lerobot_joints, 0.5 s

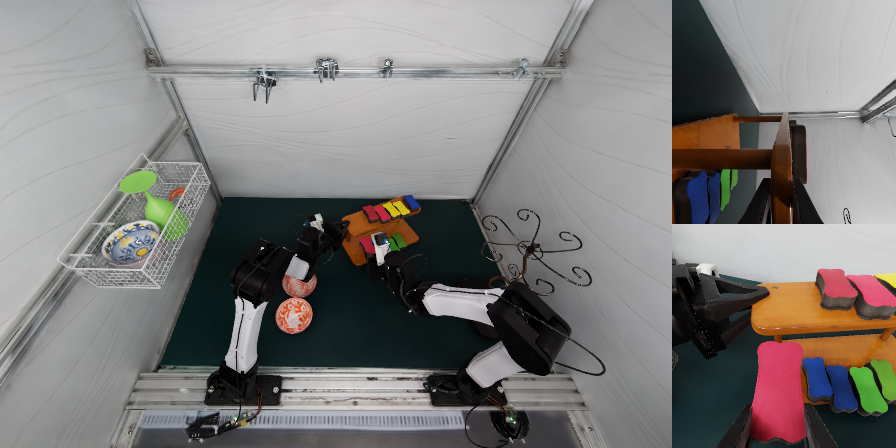R joints 41 88 38 28 18 7, 360 -64 147, 87 34 -36, 36 -93 -1, 31. L joints -25 125 61 63 18 -87, 489 16 141, 73 -68 -1, -2 -4 100, 13. Camera -150 53 875, 66 0 -75, 0 -100 0
{"right_j1.pos": 41.1, "right_j2.pos": 87.9, "right_j3.pos": 37.8, "right_j4.pos": 28.0, "right_j5.pos": 17.9, "right_j6.pos": 7.3, "right_grip.pos": 35, "left_j1.pos": -25.1, "left_j2.pos": 124.9, "left_j3.pos": 60.8, "left_j4.pos": 63.1, "left_j5.pos": 17.6, "left_j6.pos": -87.3, "left_grip.pos": 14}

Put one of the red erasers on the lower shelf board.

{"right_j1.pos": 37.5, "right_j2.pos": 113.7, "right_j3.pos": 44.6, "right_j4.pos": 49.1, "right_j5.pos": 10.1, "right_j6.pos": 2.6, "right_grip.pos": 23, "left_j1.pos": -25.1, "left_j2.pos": 124.9, "left_j3.pos": 60.8, "left_j4.pos": 63.1, "left_j5.pos": 17.6, "left_j6.pos": -87.3, "left_grip.pos": 5}
